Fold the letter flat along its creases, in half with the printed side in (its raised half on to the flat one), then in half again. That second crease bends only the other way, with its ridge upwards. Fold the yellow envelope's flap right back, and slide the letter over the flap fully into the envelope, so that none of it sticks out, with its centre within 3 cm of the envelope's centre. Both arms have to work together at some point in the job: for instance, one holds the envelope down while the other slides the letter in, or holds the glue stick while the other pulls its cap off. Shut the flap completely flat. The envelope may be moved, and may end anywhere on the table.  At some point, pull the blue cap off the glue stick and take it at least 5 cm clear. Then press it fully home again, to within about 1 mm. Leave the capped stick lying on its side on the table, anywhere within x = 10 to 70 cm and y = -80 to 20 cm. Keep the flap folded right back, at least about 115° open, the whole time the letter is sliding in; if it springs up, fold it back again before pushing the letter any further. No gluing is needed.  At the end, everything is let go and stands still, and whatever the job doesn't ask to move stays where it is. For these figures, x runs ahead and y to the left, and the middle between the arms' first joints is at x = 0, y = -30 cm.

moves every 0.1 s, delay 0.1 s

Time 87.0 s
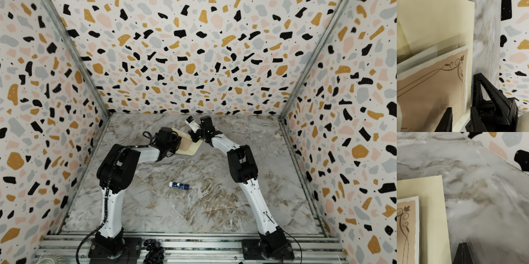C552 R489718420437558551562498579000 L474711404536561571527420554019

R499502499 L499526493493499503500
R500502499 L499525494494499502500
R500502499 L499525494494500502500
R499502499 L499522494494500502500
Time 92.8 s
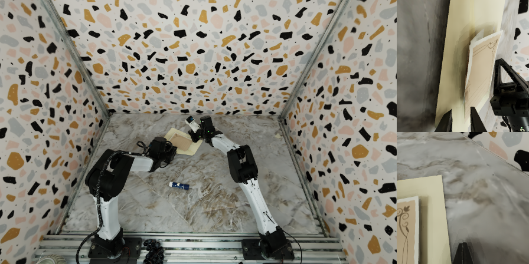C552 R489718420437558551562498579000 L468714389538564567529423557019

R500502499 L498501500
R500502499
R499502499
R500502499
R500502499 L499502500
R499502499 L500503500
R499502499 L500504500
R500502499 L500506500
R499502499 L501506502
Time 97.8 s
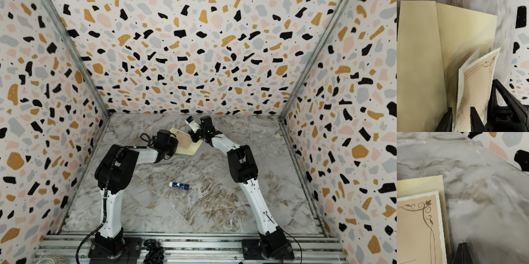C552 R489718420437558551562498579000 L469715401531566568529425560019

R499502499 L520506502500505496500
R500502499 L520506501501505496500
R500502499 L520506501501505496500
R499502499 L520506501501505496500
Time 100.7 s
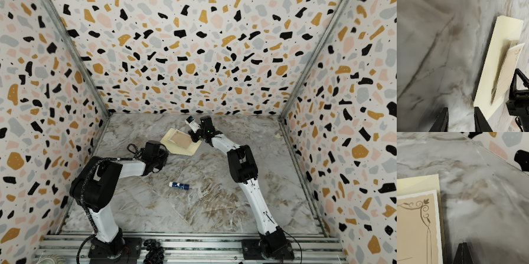C552 R489718420437558551562498579000 L457715379526574563530432567027

R500502499 L530467519519508488500
R500502499 L530470518518508488500
R499502499 L530472517516508489500
R499502499 L529475515515508489500
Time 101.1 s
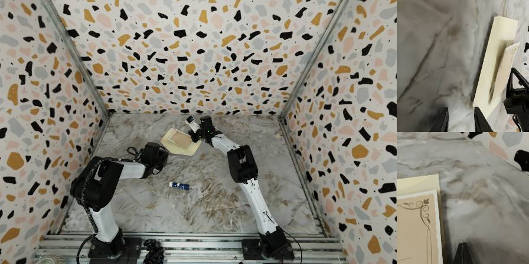C552 R489718420437558551562498579000 L457715379527570566529428564027

R499502499 L529478514514508490500
R500502499 L528481513513508490500
L528484512512508490500
R499502499 L527487510511508491500
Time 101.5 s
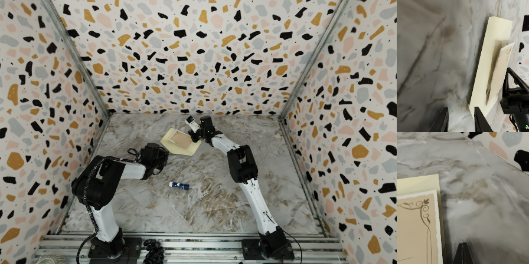C552 R489718420437558551562498579000 L457715380528567569527425561027

R499502499 L527487508510508491500
R500502499 L526487506509508492500
R500502499 L525487505507508492500
R500502499 L525488504507508493500
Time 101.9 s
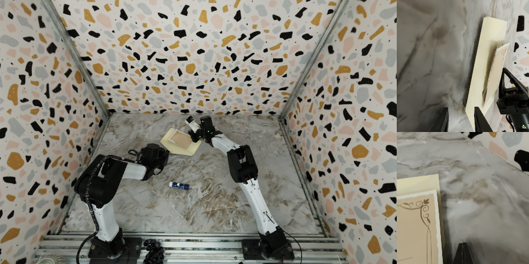C552 R489718420437558551562498579000 L458715382529564572526423558027

R499502499 L525488504506508493500
R500502499 L525488504506508493500
R500502499 L522488503506507493500
R500502499 L520488503505507494500
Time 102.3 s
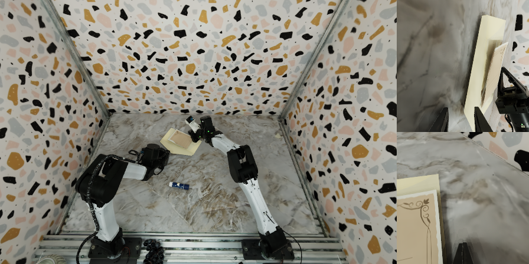C552 R489718420437558551562498579000 L459715382530562572526422557027

R499502499 L519488502505506494500
R500502499 L518488502504506495500
L518488502504506495500
R500502499 L515488502504505495500
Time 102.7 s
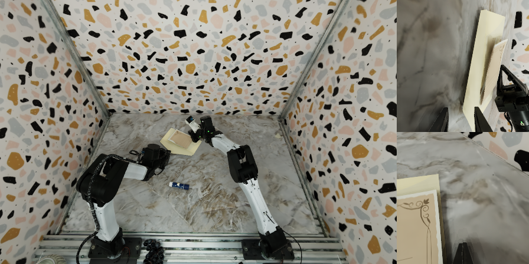C552 R489718420437558551562498579000 L460715382532561572526421556027

R499502499 L511489504504503496500
R500502499 L505489505504501497500
R500502499 L502489506504500498500
R500502499 L500489507504499499500
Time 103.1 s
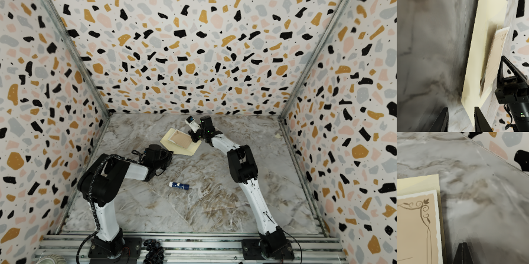C552 R489718420437558551562498579000 L464715381537561570526421555027

R500502499 L499489507504499499500
R500502499 L499490507504499499500
R500502499 L499490507504499500500
R500502499 L499491507504499500500
R499502499 L499492506503499500500
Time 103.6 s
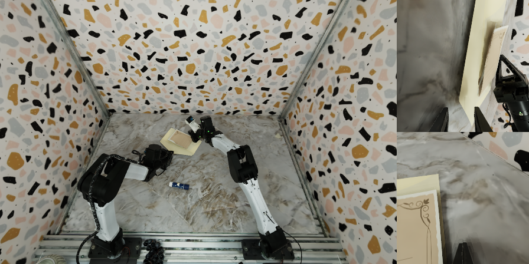C552 R489718420437558551562498579000 L464714381538560570526420554027

R499502499 L499493505503499500500
R500502499 L499494504
R499502499 L499494503
R499502499 L499496503
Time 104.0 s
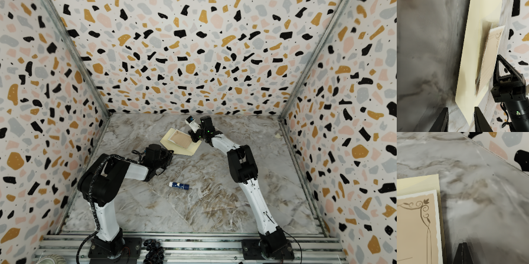C552 R489718420437558551562498579000 L464713382538559571525419553027

R500502499 L500496502
R500502499 L500497501
R500502499
R500502499
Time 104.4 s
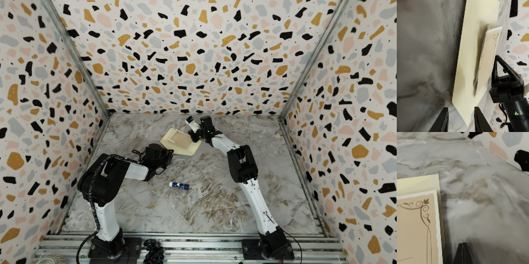C552 R489718420437558551562498579000 L464713382538558572525419552027

R500502499
R499502499
R499502499
R500502499 L499502501
R500502499 L498505501499500501500
R500502499 L497508501
R500502499 L497512501498500501500
R499502499 L497512501
R500502499 L497512501
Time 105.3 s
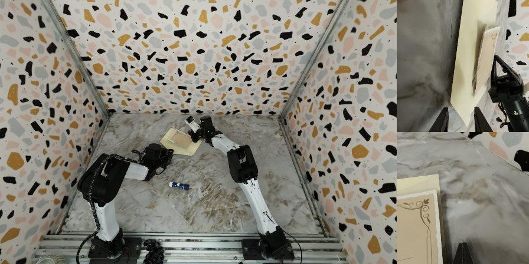C552 R489718420437558551562498579000 L464712383538558572526418552027

L497513500497500501500
R500502499 L497513500497500501500
R499502499 L498511501497500501508
R499502499 L500506504497500501508
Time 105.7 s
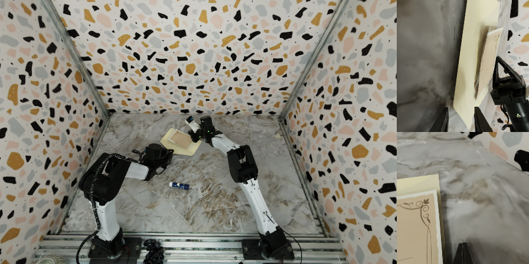C552 R489718420437558551562498579000 L464714383538558572526419552029

R500502499 L503503506498500501508
R500502499 L503505505497500501500
R500502499 L502507503496500501506
R500502499 L503507502495500501505
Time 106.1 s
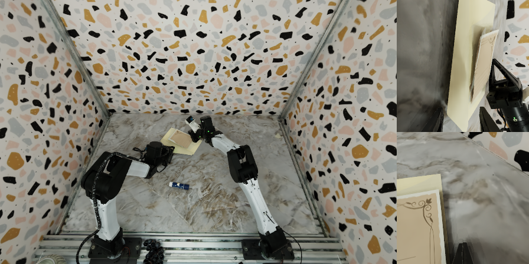C552 R489718420437558551562498579000 L465713387538557573526418551039

R500502499 L503506502495500501506
R500502499 L504506502495500501500
R500502499 L504507502495500501506
R500502499 L504507501495500501505
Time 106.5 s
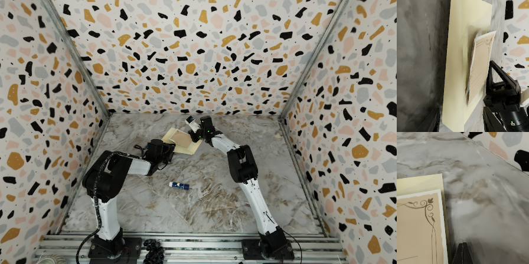C552 R489718420437558551562498579000 L466712389538557573526418551047

R499502499 L505508501495500501507
R500502499 L505507501495500501500
R500502499 L506495503497500501500
R500502499 L507483505498500500500
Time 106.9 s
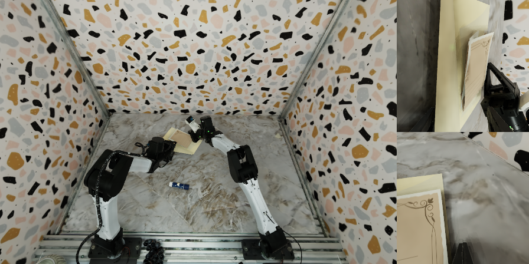C552 R489718420437558551562498579000 L467711392538558572526419552054

R499502499 L507487506497500501500
R499502499 L508493507495500501500
R500502499 L509495509494500502500
R500502499 L510498510493500502500
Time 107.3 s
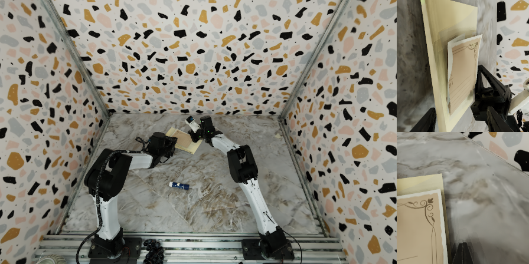C552 R489718420437558551562498579000 L468707396537558572526418552054

R500502499 L511505510491500503500
R500502499 L511513509489500504500
R499502499 L512517508487500505500
R499502499 L512519507485500506500
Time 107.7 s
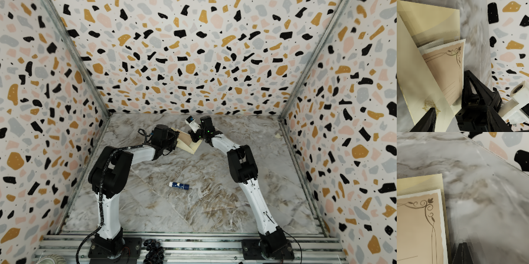C552 R489718420437558551562498579000 L471703404536560571527420554054

R500502499 L511520505483500507500
R500502499 L510521503483500507500
R500502499 L507523496484500507500
R499502499 L503526488486500506500
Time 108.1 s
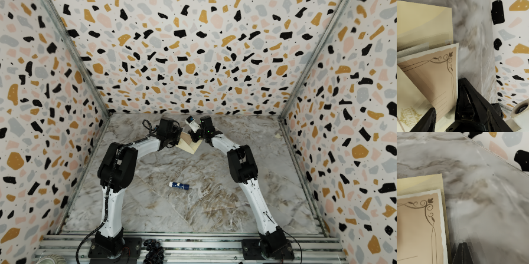C552 R489718420437558551562498579000 L474704411534567566530426560054

R500502499 L501527484487500505500
R500502499 L501522485490500504500
R500502499 L501519487492500503500
R500502499 L502516489494500502500
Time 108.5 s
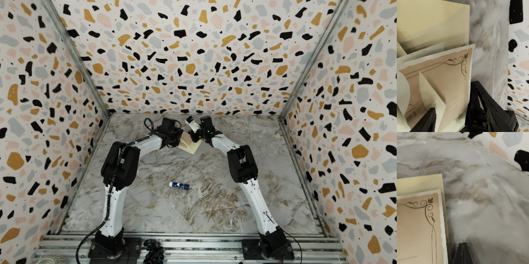C552 R489718420437558551562498579000 L474709410531573561532432566054

R500502499 L502514490495500502500
R500502499 L502517489494500502500
R499502499 L502519489494500503500
R500502499 L502519489494500502500
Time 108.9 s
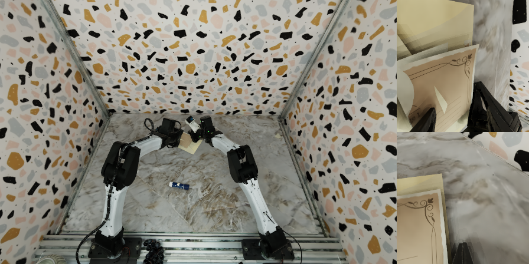C552 R489718420437558551562498579000 L474710409531574560532432566054

R500502499 L502517489494500502500
R500502499 L502514489495500502500
R500502499 L502513489495500502500
R499502499 L502513489495500502500
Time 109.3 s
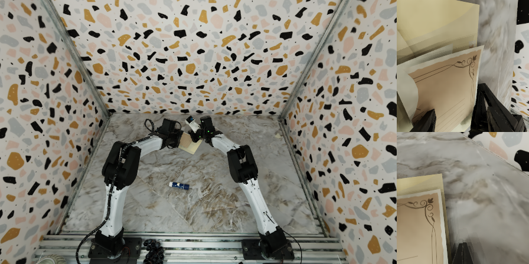C552 R489718420437558551562498579000 L474711409530574560533433567054

R499502499 L502513489495500502500
R500502499 L502513489495500502500
R500502499 L502513490495500502500
R500502499 L502512490495501501500
R500502499 L502512490495501501500
R500502499 L501512490495501501500
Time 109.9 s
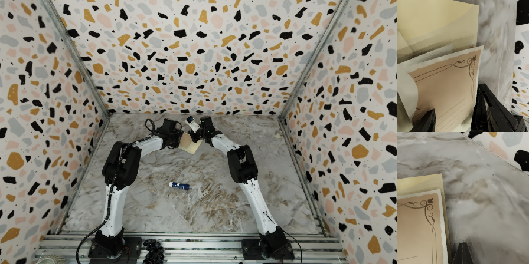C552 R489718420437558551562498579000 L474711409529574560533433567054

R500502499 L501512491495501501500
R499502499 L501512491495501501500
R500502499 L500511491495501501500
R500502499 L500511491495501501500
R500502499 L501510491495501500500
R500502499 L501509493496501500500
R500502499 L501509493496501500500
R499502499 L501509493496501500500
R500502499 L501509493496501500500
R500502499 L501509493496501501500
R500502499 L501509493496501501500
R499502499 L501508493496501500500
R500502499 L501509493496501500500
R500502499 L501509493496501501500
R500502499 L501509493496501501500
R500487500501500500500 L501509493496501501500
R499472501502500501500 L501509493496501501500
R499457503503500502500 L501509493496501501500
R499457503503500502500 L501509493496501501500
R501446503503500502500 L501509493496501501500
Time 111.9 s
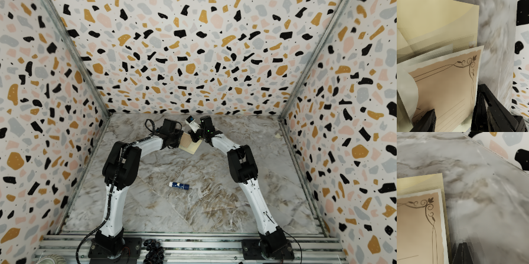C552 R489718420437559550562499579000 L474711409529574560533433567054

R503435504505500502500 L501508493496501501500
R508428504506500503540 L501493495498501500500
R506430506508500504540 L502494494
R507426506509499506540 L502479497499501499500
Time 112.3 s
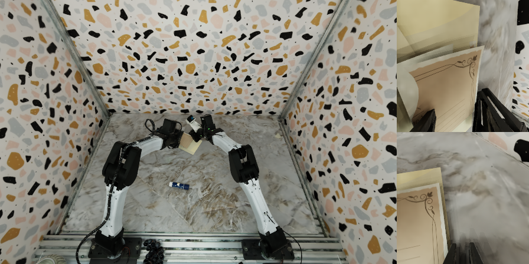C552 R492716418440565547563501577027 L474711408529575559533434567054

R499427507512497507521 L502479499
R498427511514498507514 L502480499
R497426516517498508500 L500480502
R496426518518499508500 L500480505504500499500
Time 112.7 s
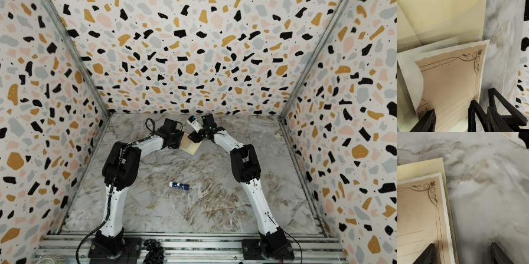C552 R493717415441569543563505578059 L475712407529577556534437569054

R497426519518499508500 L499479506504500499500
R497426519518499508500 L499479506504499499500
R496426520518499508500 L499480507504499498500
R495429519518500508500 L499480509505499498500
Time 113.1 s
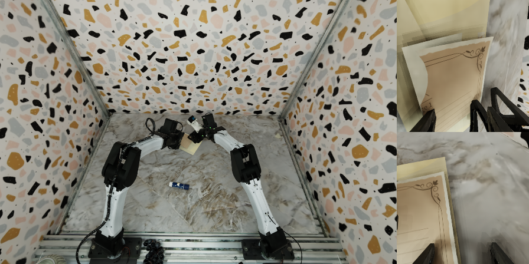C552 R493715415440568542562505579060 L475712405529579554535438571054

R500431517516500508500 L499468512507499498500
R512436513514500507500 L500457514508499498500
R524448508510500505500 L501446515509498498500
R534460504506501502500 L499435511511498497500
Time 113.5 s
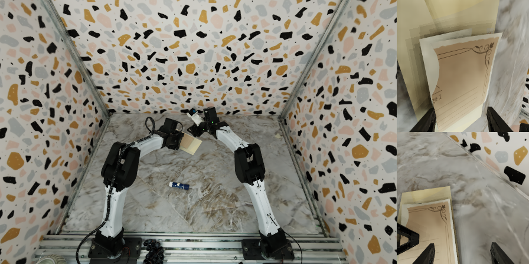C552 R494698416436561548560500580060 L475711403528582550536443573054

R537467503505501501500 L496427505513498496500
R536469499503501501500 L490427494513498497500
R534470496 L485433486512498497500
R521482498 L485454486509499498500
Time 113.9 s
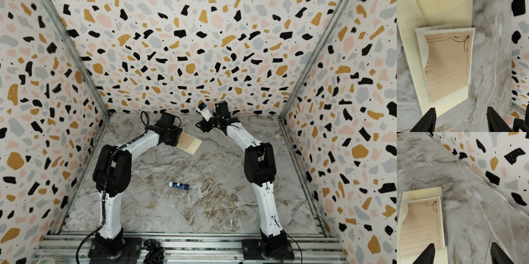C552 R506688416437559551562499579060 L473696399529580552535440572054

R510495500501499500500 L488470494507499499500
R501507501 L492481501506499499500
R499514501 L494486504506499499500
R498515502499499500500 L494484504507499499500
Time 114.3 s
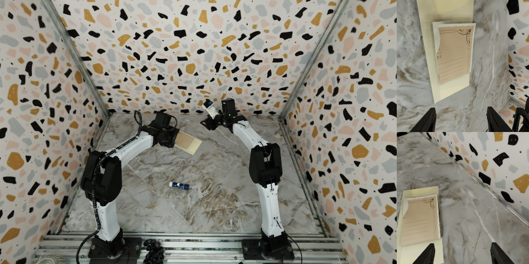C552 R511684416437558551562498578060 L471691392529581551536441573054

R498516503498500500500 L494478506509499499500
R498516503 L494475507510499498500
R498517504 L495475510510499498500
R498517504 L496477512510499498500
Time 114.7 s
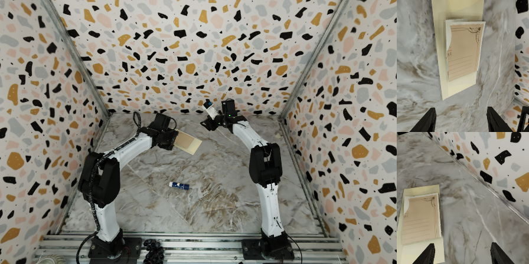C552 R511685415437559551562498579060 L469691389529583549536444574054

R498517504 L497479514510499498500
R498517504 L497480515511498498500
R498517504 L497479516511498498500
R498517504 L497479516511498498500
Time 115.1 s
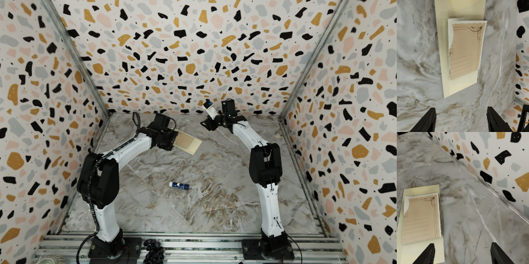C552 R511685415437559551562498579060 L469691388529583548536444575054

R498516504 L498478518511499498500
R498515503 L498482516510499498500
R499511502 L498487514508499499500
R499504502 L499492510505499500500
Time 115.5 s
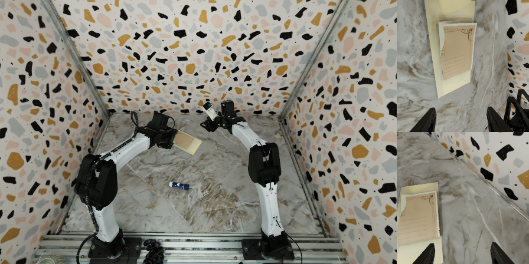C552 R511689416437559550562499579060 L469687390530579553535439572054

R499498501 L500496506503500500500
R499496501 L500498503
R499496501 L500499502
R499497500
